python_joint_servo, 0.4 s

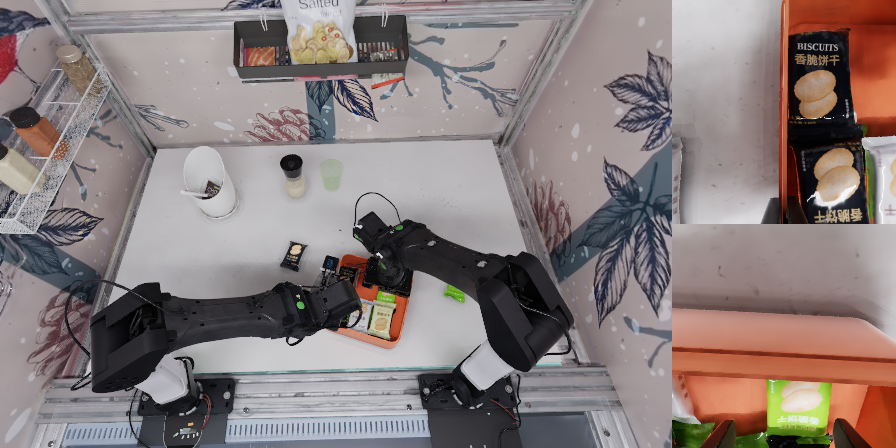R joints 36 93 58 -53 1 52, 225 -142 47, 3 2 -100, -28 -96 -3, 58. L joints -70 96 57 -32 -23 -46, 185 1 58, 46 -15 -88, -32 -95 -1, 4. Camera -91 -34 866, 52 1 -85, -2 -100 -2
right.servo_j([0.625, 1.620, 1.018, -0.919, 0.012, 0.913])
right.gripper.move(0.058)
left.servo_j([-1.214, 1.672, 0.999, -0.557, -0.394, -0.808])
left.gripper.move(0.004)

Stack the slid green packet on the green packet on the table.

right.servo_j([0.624, 1.670, 0.978, -0.858, 0.010, 0.914])
left.gripper.move(0.003)
